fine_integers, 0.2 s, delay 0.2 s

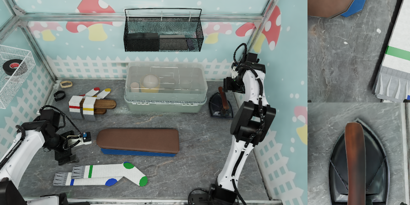R 484 -479 165, 38 -6 -92, -15 -99 0, 65. L 221 274 108, 9 -24 -97, -97 -25 -3, 84. Camera -114 -30 871, 61 -6 -79, -7 -100 2
48435,-47938,16504,30399,-2350,6138,6482,22064,27409,10795,23604,-18341,3344,8369

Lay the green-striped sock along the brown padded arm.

48438,-47943,16510,30388,-2346,6165,6474,18139,27024,10186,21876,-20385,2119,8404
